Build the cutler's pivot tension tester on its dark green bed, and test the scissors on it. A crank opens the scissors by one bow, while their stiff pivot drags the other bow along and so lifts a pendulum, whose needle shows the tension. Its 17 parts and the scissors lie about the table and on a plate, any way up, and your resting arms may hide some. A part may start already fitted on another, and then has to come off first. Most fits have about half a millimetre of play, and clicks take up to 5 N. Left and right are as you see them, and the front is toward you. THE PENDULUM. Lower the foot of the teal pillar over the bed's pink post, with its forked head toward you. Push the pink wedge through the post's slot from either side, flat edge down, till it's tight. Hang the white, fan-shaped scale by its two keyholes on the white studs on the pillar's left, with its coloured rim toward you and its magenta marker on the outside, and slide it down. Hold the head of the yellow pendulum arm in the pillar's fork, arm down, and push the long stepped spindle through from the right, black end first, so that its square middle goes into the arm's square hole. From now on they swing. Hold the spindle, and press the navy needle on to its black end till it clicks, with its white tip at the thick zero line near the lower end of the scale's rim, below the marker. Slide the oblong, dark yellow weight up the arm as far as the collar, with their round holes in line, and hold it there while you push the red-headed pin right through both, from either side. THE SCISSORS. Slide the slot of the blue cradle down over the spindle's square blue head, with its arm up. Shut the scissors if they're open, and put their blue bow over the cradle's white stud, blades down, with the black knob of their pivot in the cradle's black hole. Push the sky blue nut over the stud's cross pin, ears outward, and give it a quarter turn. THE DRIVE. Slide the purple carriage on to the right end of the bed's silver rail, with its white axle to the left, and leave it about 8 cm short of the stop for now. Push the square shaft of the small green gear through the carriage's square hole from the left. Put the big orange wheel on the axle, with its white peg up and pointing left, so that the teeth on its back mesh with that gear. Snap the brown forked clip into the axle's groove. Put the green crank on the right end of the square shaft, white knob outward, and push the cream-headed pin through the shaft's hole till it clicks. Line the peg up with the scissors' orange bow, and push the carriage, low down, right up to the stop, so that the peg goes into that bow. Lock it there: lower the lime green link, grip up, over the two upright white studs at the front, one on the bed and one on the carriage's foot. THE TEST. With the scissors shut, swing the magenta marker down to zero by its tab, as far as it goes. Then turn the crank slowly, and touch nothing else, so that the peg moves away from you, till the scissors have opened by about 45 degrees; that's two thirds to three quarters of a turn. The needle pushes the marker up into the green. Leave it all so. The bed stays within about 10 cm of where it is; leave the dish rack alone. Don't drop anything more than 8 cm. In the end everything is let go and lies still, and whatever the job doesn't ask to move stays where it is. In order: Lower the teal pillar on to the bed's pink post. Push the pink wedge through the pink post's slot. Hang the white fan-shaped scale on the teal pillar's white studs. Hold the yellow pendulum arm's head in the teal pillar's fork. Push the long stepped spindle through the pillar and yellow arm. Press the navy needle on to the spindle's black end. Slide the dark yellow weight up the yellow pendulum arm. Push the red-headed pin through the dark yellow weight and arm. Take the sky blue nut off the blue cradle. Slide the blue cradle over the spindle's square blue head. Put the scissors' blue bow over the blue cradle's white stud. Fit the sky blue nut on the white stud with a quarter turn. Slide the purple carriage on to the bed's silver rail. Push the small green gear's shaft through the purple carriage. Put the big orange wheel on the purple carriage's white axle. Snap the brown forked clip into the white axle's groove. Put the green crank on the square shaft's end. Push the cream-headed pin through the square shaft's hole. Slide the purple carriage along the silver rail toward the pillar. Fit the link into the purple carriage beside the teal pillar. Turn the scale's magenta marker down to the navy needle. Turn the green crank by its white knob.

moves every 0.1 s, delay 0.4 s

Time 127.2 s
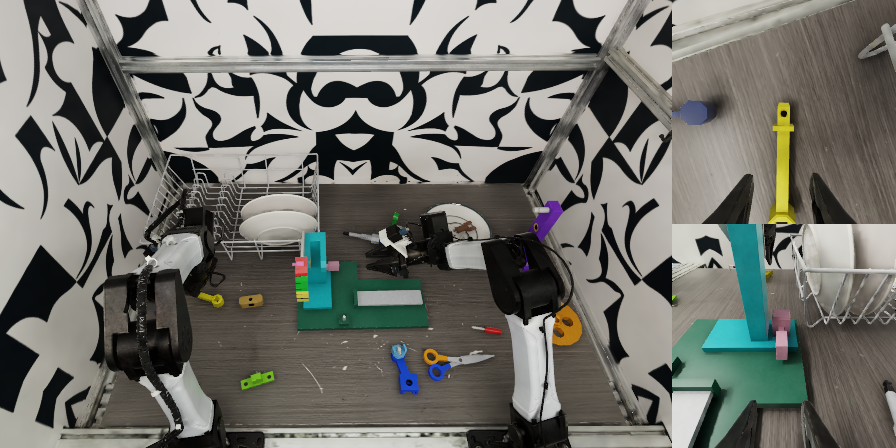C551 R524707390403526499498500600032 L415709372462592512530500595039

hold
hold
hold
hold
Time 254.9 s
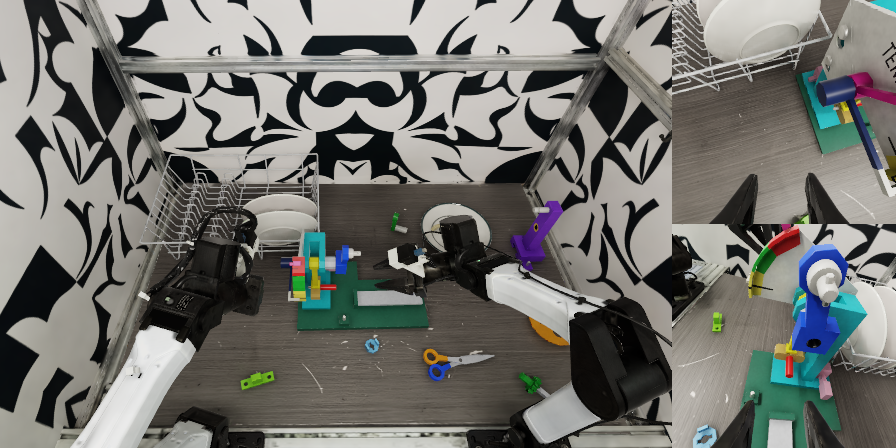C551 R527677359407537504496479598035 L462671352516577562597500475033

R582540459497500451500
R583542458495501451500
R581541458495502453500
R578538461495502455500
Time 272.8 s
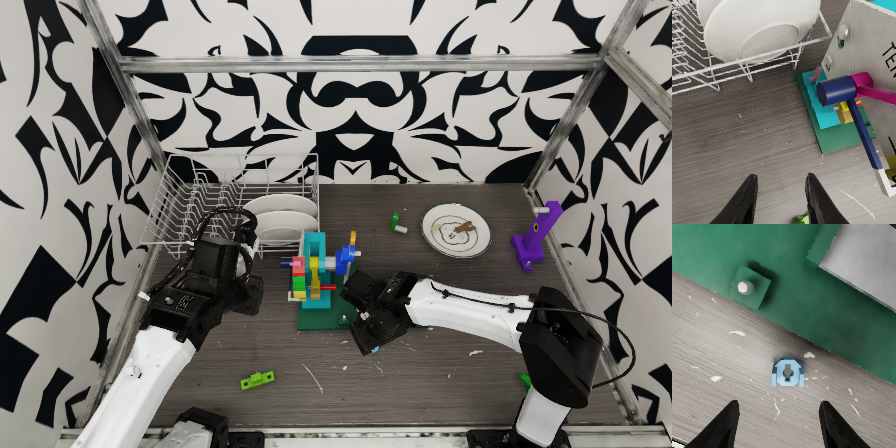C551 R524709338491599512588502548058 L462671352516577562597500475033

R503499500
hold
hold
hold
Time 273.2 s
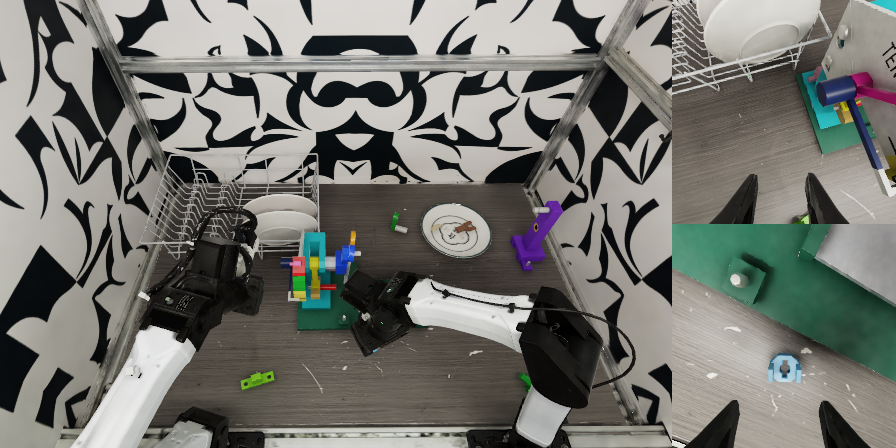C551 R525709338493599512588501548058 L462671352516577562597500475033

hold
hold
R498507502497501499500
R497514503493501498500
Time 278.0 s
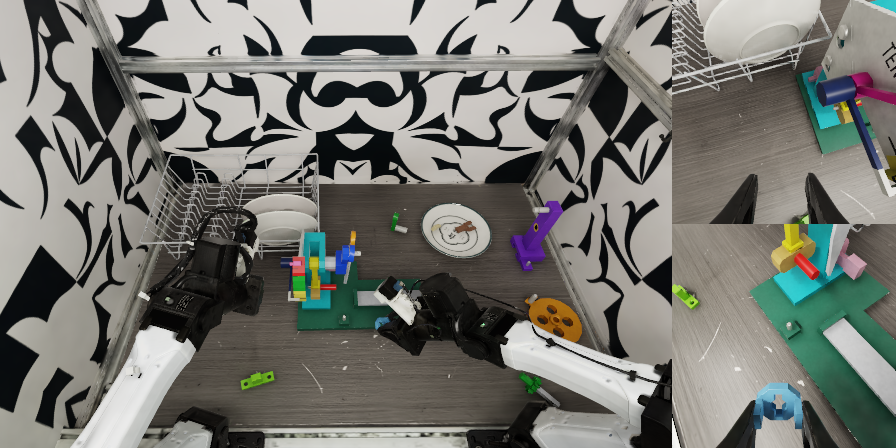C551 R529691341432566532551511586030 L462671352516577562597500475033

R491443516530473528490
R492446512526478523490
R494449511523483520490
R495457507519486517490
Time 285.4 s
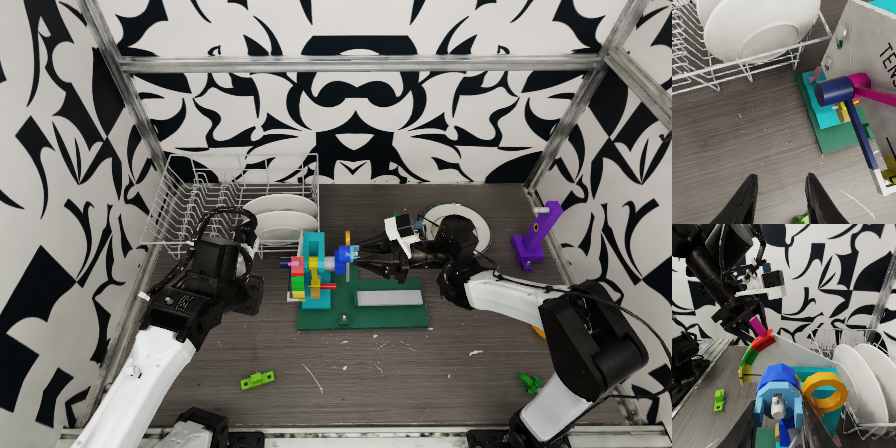C551 R513657361400499501501503600030 L462671352516577562597500475033

R501501496438502500490
R501501495452502500490
R501501495464501500490
R501500495477500500490
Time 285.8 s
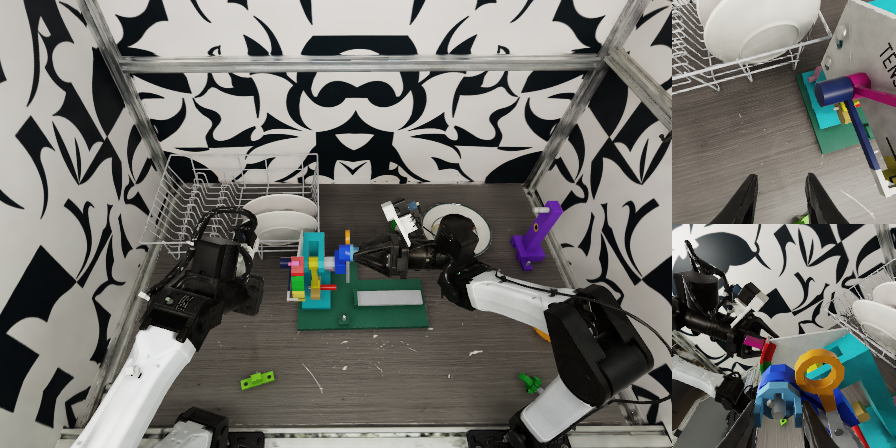C551 R513657362400501504503563577030 L462671352516577562597500475033

R501501495487500500490
R500500495493500500490
R500500496496500500490
R500500496
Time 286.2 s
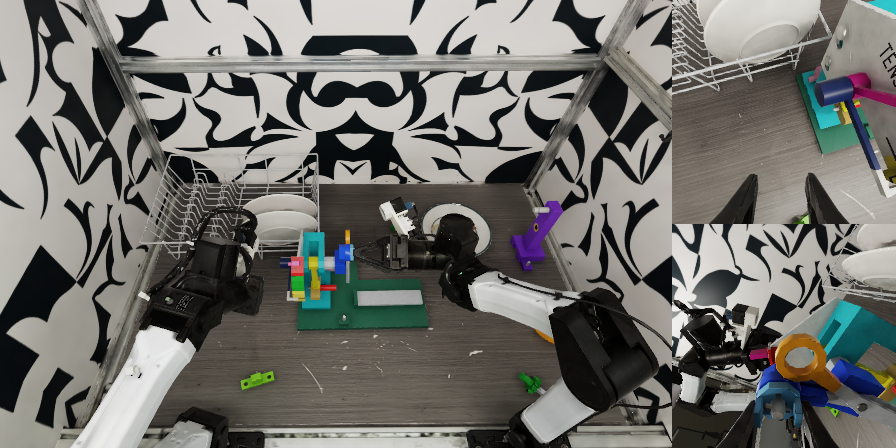C551 R513657361400503505505591542030 L462671352516577562597500475033

R500500496
R500501496
R500501496
R501501496
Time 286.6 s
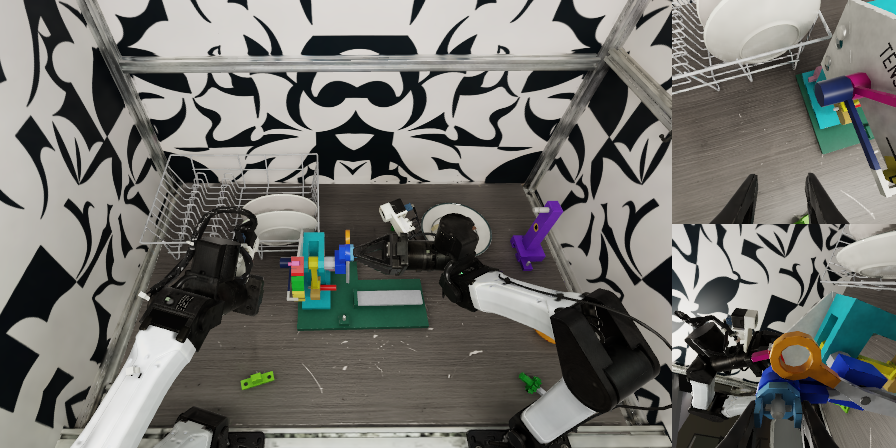C551 R513657361400503506505594534030 L462671352516577562597500475033

R500500497
hold
hold
hold
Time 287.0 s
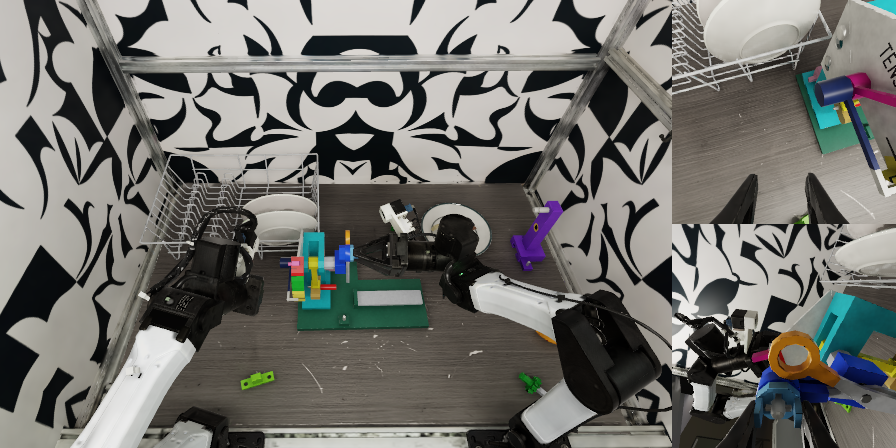C551 R513657361400504507506594533030 L462671352516577562597500475033

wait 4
R500500500501499500519
R500500500501499500519
R500500500501499500514
R502500503
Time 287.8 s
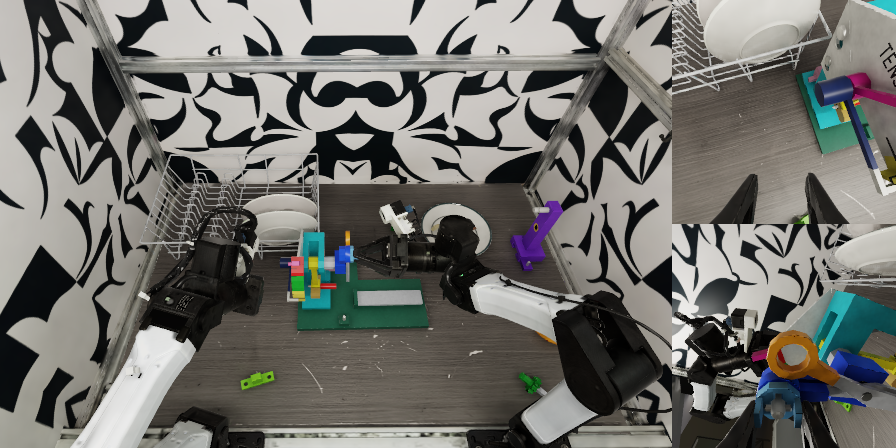C551 R513657361400504506505594533030 L462671352516577562597500475033

R502500504
R502500504
R502500504
R502500503
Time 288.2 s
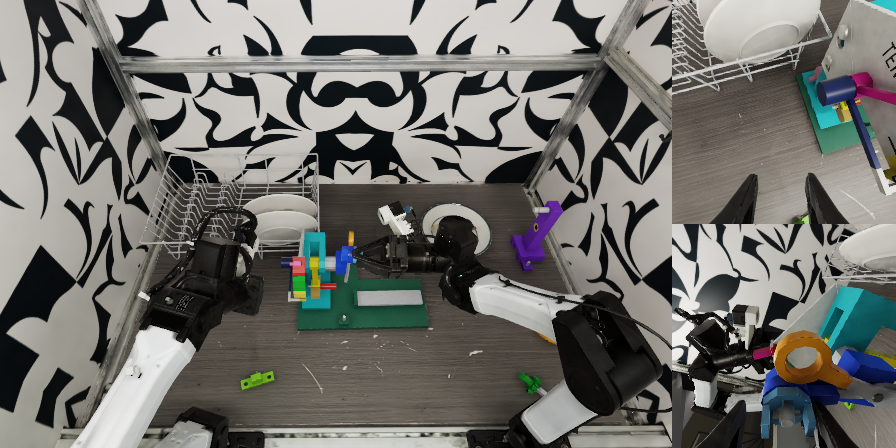C551 R512657359400503504505594533047 L462671352516577562597500475033

R501500503
R501500503
R501500502
R501500502
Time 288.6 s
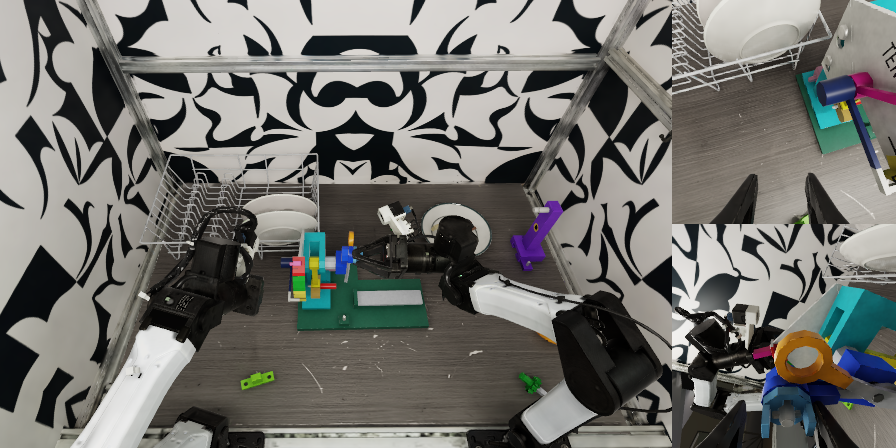C551 R512657359400503504505594534047 L462671352516577562597500475033

R501500502
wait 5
R512502499499500500500
R525503497498499499500
R535511500494501497493
R537518500491503495493
R525533504487505491483
R514547510483506488487
R503556515481506486485
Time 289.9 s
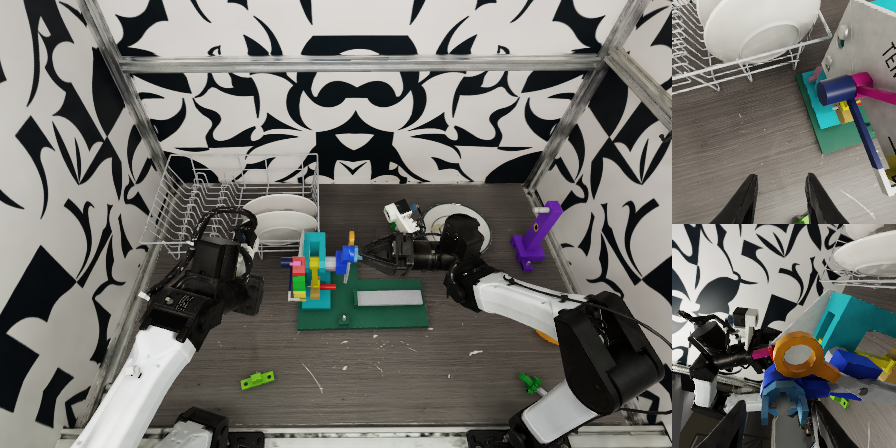C551 R517657362400504506506594533046 L462671352516577562597500475033

R497562522481507486491
R492566528482507485488
R489566529483507485492
R486567530484506484490
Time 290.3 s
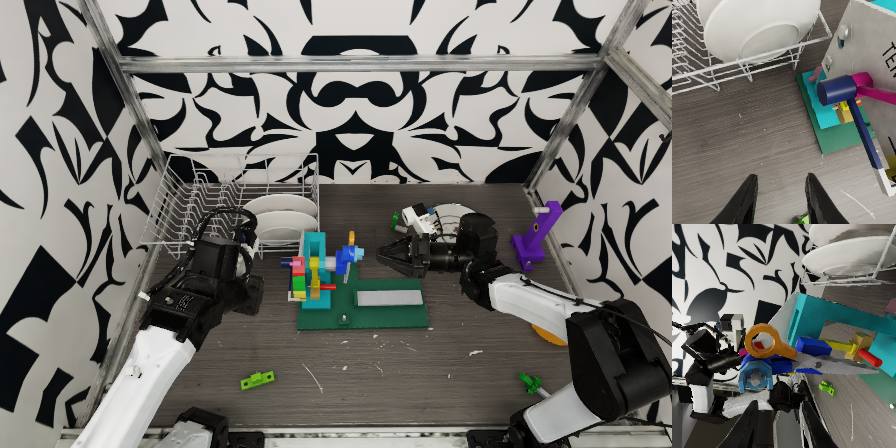C551 R525666365401513511515597521026 L462671352516577562597500475033

R483568529484504484493
R483565526485502485490
R486561524486502486495
R489550517489501488500
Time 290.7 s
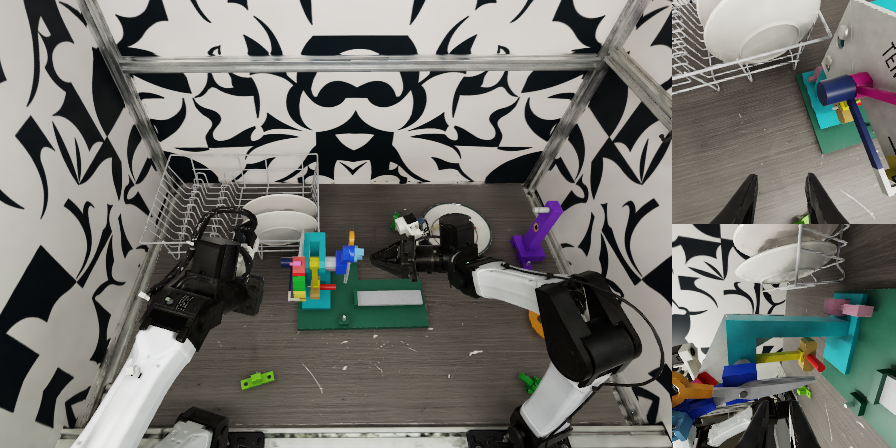C551 R523683375405527515528596504012 L462671352516577562597500475033

R490540512491500491500
R489531508493500493500
R487528506494500495500
R481527501495499496500
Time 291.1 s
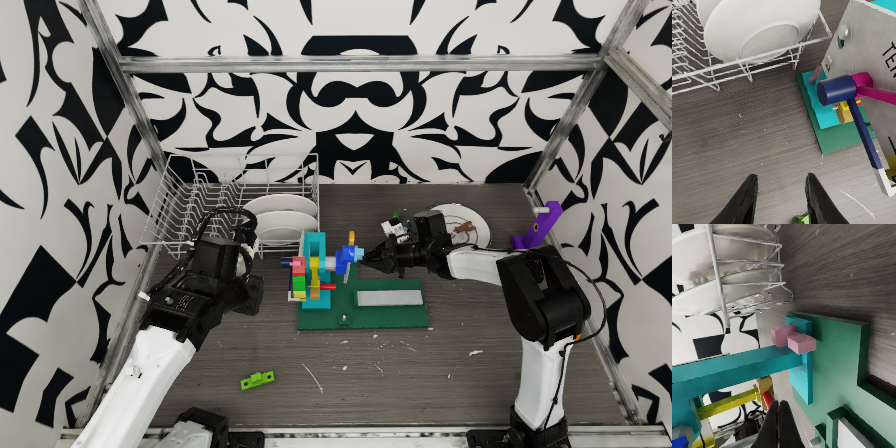C551 R519700386410541514540591491000 L462671352516577562597500475033

R476526496496498497500
R481521493496499498500
R488515493496499498500
R494510497
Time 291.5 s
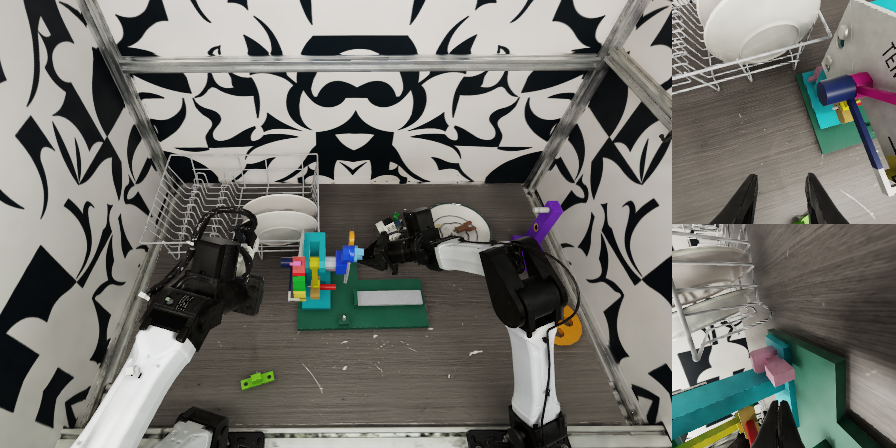C551 R516708392412546513545588487000 L462671352516577562597500475033

R496508498
R497510497497501499500
R498512496497501499500
R498511495497500499500
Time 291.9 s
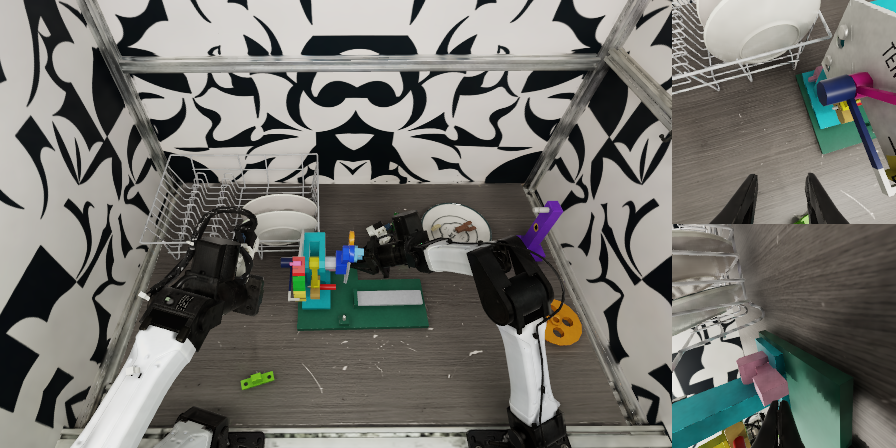C551 R511711391413548510546588487000 L462671352516577562597500475033

R498508495
R498505495
R499502497
R500502498
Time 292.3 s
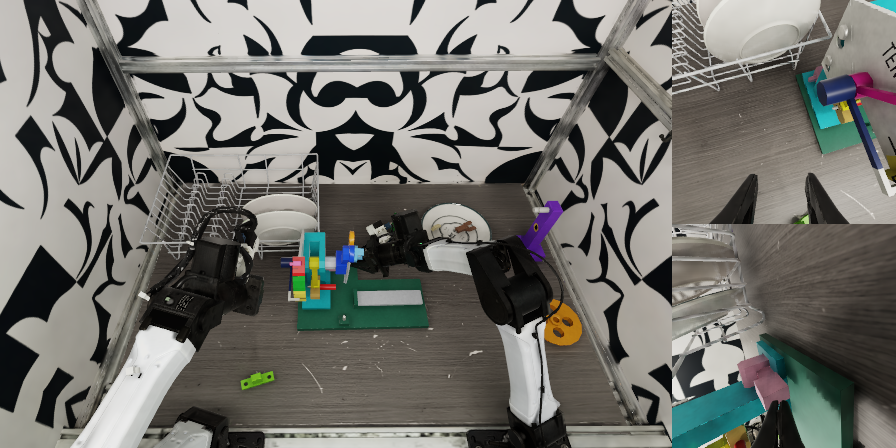C551 R511711392413548511546587486000 L462671352516577562597500475033

R501502498
R501502498
R501501499
hold
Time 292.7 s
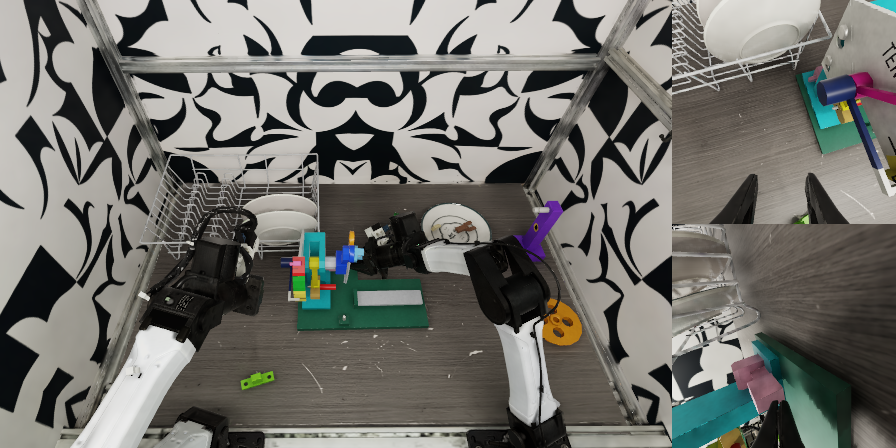C551 R511713391413548510547587485000 L462671352516577562597500475033

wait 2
R497499500
R494499499
R492499499
R490499499
R490499501
R491498503
R491496504
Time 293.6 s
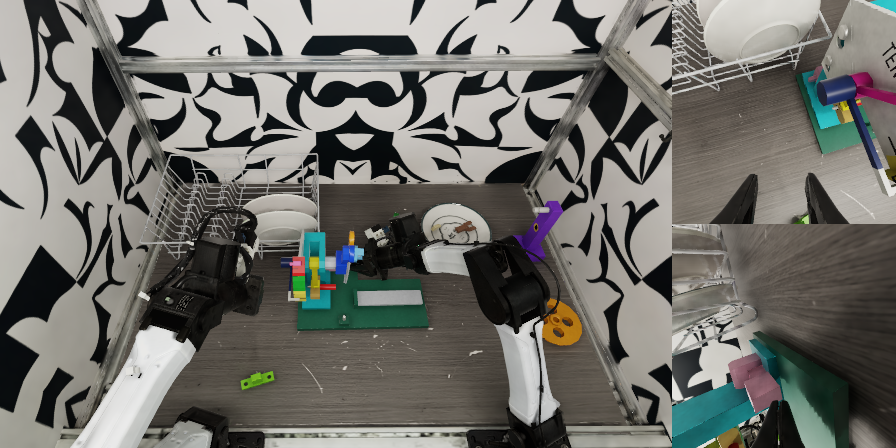C551 R510713390413549509547587484000 L462671352516577562597500475033

R491493504502500502500
R492493503
R493496502502499501500
R494497502
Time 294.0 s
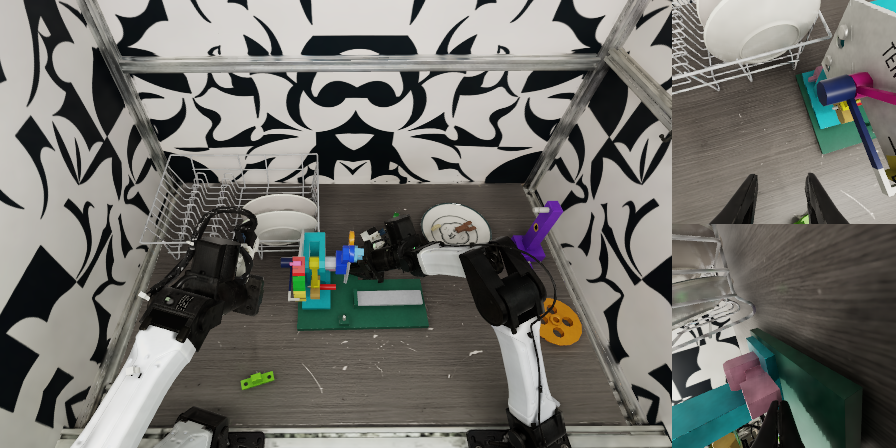C551 R508714388413549508548586483000 L462671352516577562597500475033

R493495501
R492491500502498502500
R490488500503497503500
R489486499503497504500
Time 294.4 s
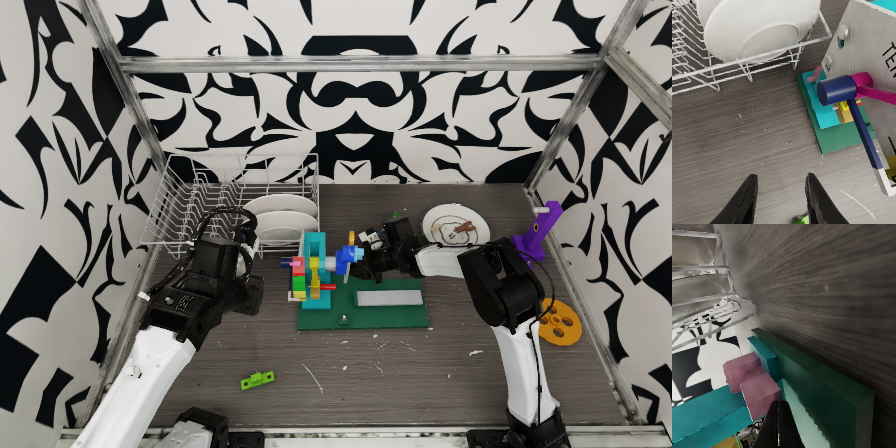C551 R507714388413549508547587484000 L462671352516577562597500475033

R487484498503496504500
R487482501505496505500
R486480503506497505500
R486478506507497505500
R486478506508497505500
R486480504507497505500
R485482502506497504500
R485484500505496504500
R485486498504496504500
R484488496503496503500
R483485496504495504500
R481483495504494505500
R480481494505493506500
R478478493505493507500
R476476493505492507500
R476474495507493508500
R476473498508493508500
R476471500509493508500
R476470501510493508500
R475472498509493508500
R475475496508493507500
R474477494507492507500
R474479492506492507500
R474480491505492507500
R472478490506491507500
R470475489506490508500
R469473489507490509500
R467471488507489510500
R466468487507488510500
R466468487507488510500
R465466490509489511500
R465465492510489511500
R465463494512490511500
R465463495512490511500
R464465493511489511500
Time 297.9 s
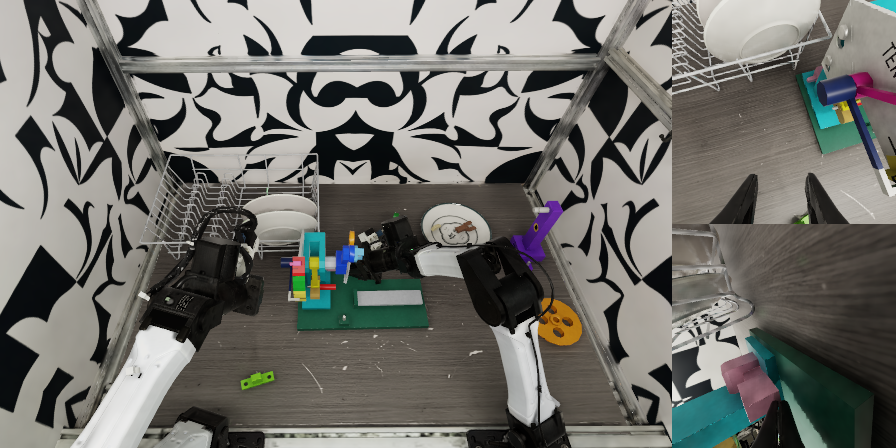C551 R506715388413549508548586483000 L462671352516577562597500475033

R464467490510489511500
R463469488509489510500
R500500500500500500500
hold
R498499499
R498499499
R501498500
R504497502501500500500
R507496503502500500500
R509495504
R510494505503500501500
R512493505
R513492506
R511491506
R508490504
R505490502
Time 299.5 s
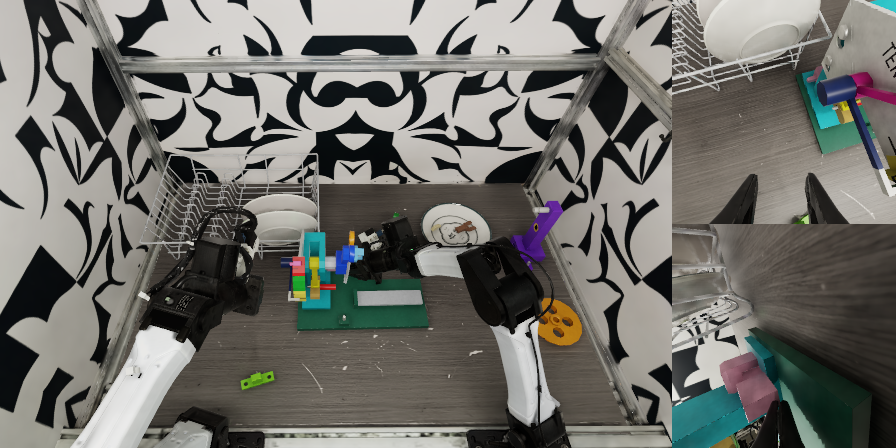C551 R507715388414550508548586484000 L462671352516577562597500475033

R505490502
R505490502
R505490502
R504491502
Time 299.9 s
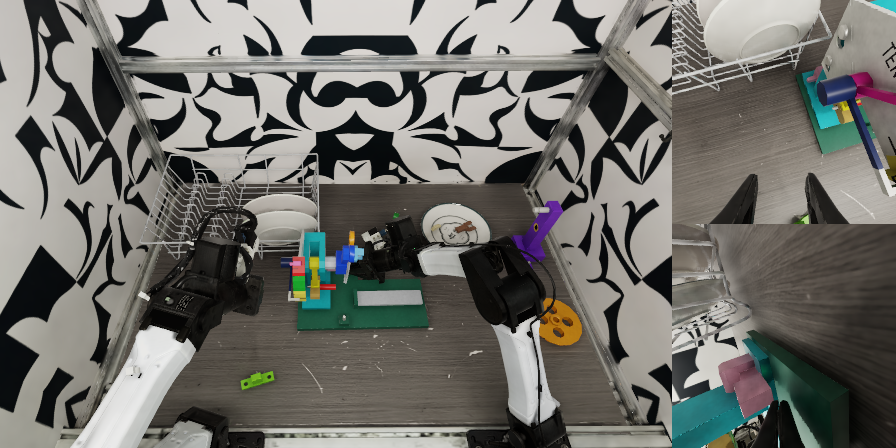C551 R509715389414549509548586484000 L462671352516577562597500475033

R503491502
R501491501
R500491500
R499493501
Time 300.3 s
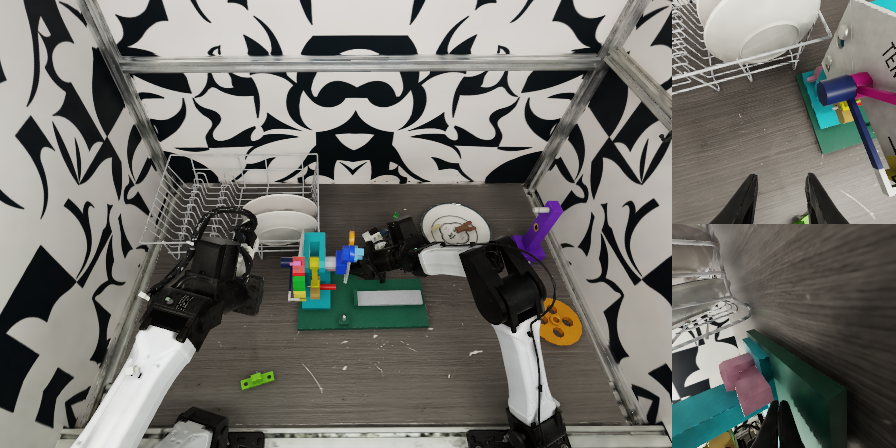C551 R509715389413549508548587484000 L462671352516577562597500475033

R500497501
hold
hold
hold
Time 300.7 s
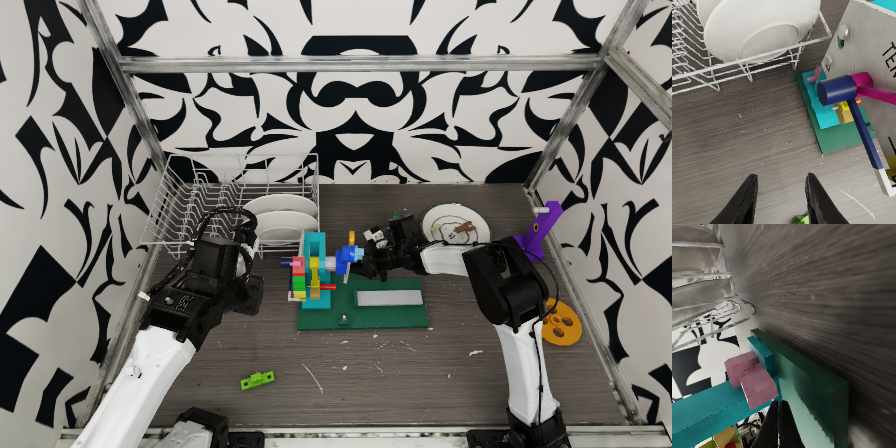C551 R510713389413549509547587485000 L462671352516577562597500475033

R509498499501500499514
R519494498502500498505
R525491498505502496500
R526488499508503494500
R526488499510503493508
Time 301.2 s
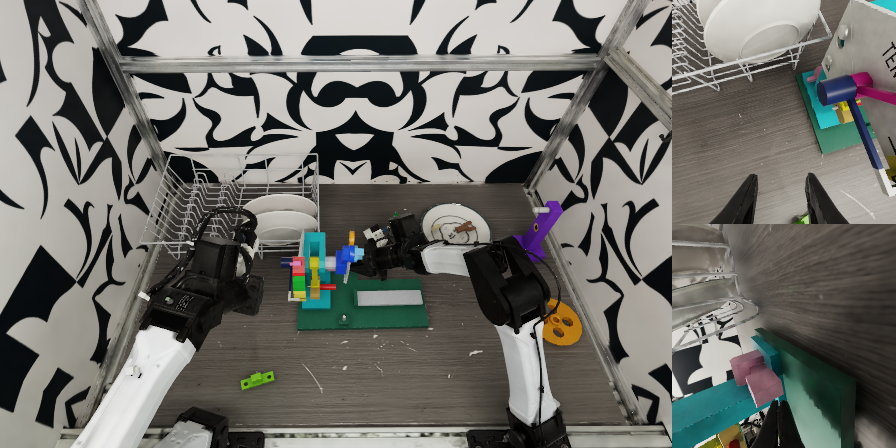C551 R510713389413548509547587486003 L462671352516577562597500475033

R527491499511504491508
R534493500512505489509
R540494500513506487506
R547493501516507485508
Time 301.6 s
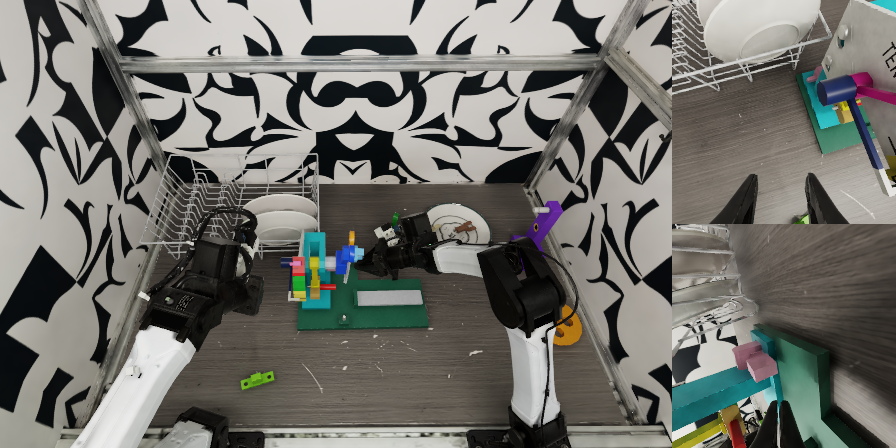C551 R518710388414550512549586488002 L462671352516577562597500475033

R552492502518508484505
R559491503521509482508
R565490504523509480506
R574488507526510478510
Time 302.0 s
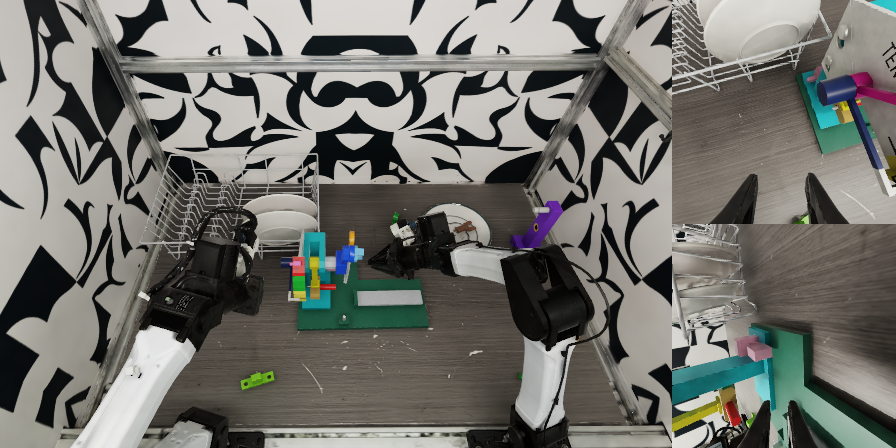C551 R530705387421556524557582497014 L462671352516577562597500475033

R581487509529511476507
R585487512531512476510
R586486515533511475507
R585485519534511475510
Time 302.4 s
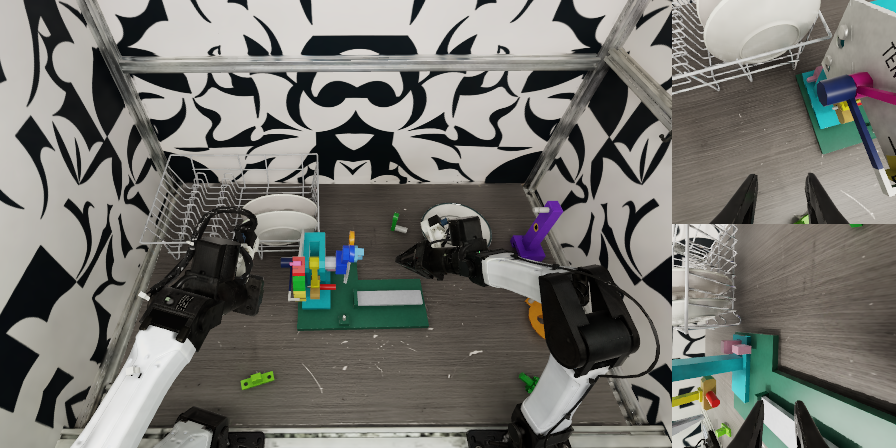C551 R547700386431560541568573506023 L462671352516577562597500475033

R585482521535511474506
R585481522536511474510
R586479523536511474507
R583482522533511475510
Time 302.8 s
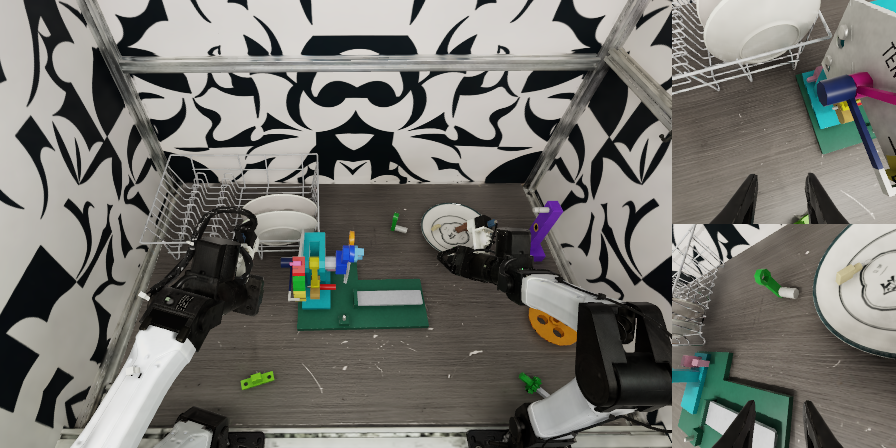C551 R575697387451558565583554513035 L462671352516577562597500475033

R578489521530511477507
R563496517524508481500
R552497514520507484500
R542493513518505487500
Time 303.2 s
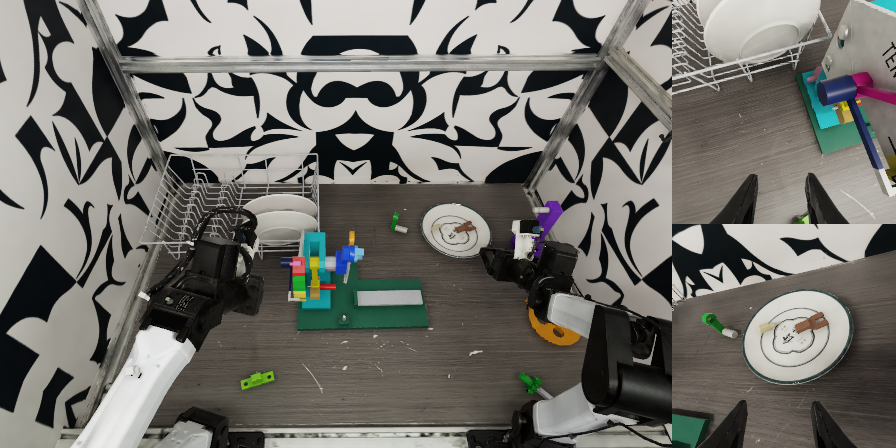C551 R607693391478541588596526512049 L462671352516577562597500475033

R539491513517505488500
R538497513514505490500
R538501513511505492500
R526499511508503494500
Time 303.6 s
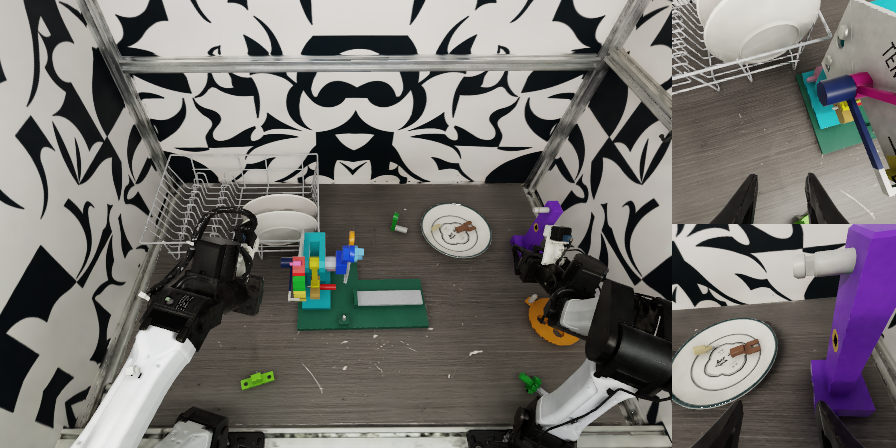C551 R625695394491530595599511506052 L462671352516577562597500475033

R514497508506502496500
R505495506505500497500
R503497506504500498500
R503500506
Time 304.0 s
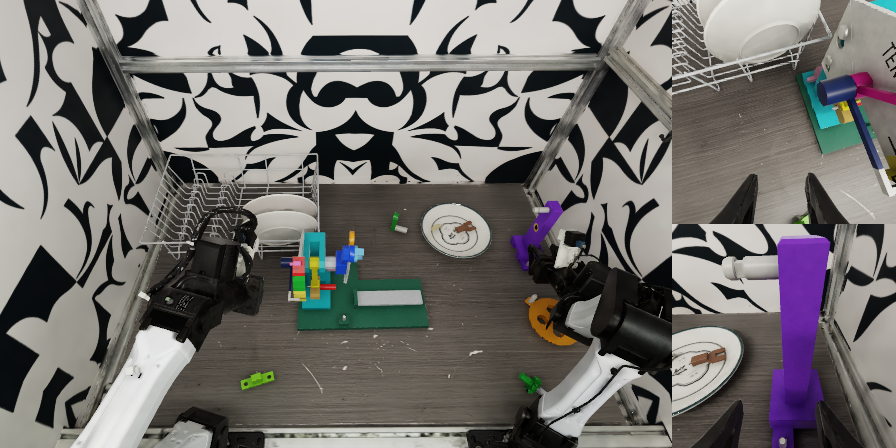C551 R636697396498521598600503501052 L462671352516577562597500475033

R503502505
R503502504
R501501502
R501499502
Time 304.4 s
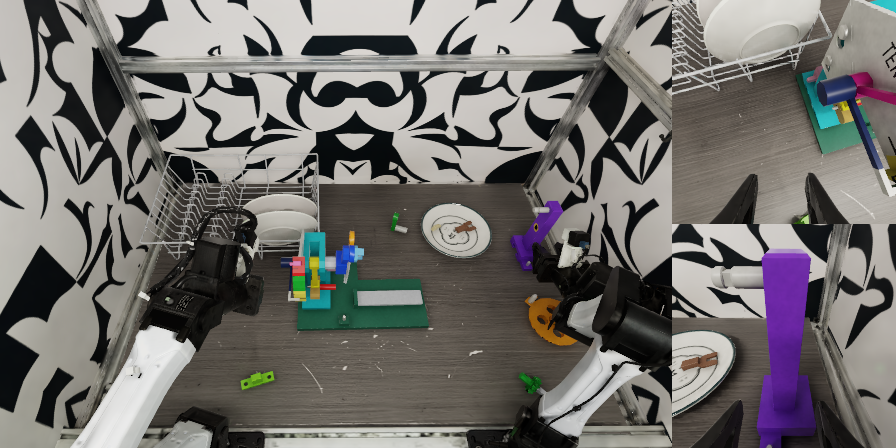C551 R638696397499517598600500501052 L462671352516577562597500475033

hold
hold
R500502500
R500502500
